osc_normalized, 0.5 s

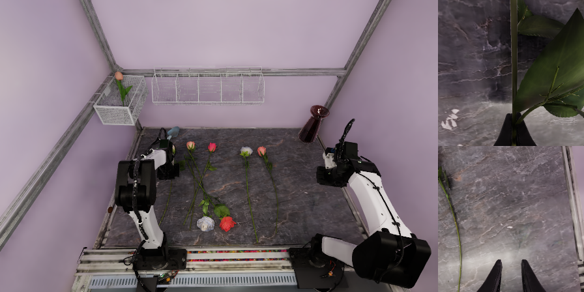R 260 -362 173, 40 -8 -91, -18 -98 1, 24. L 363 311 32, 18 1 -98, 9 -100 1, 4. Camera -154 86 866, 66 -2 -75, -1 -100 1

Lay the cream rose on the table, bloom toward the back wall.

[0.000, 0.000, 0.000, 0.000, 0.000, 0.000, 0.48, -0.001, 0.002, 0.001, 0.002, 0.006, 0.000, 0.96]
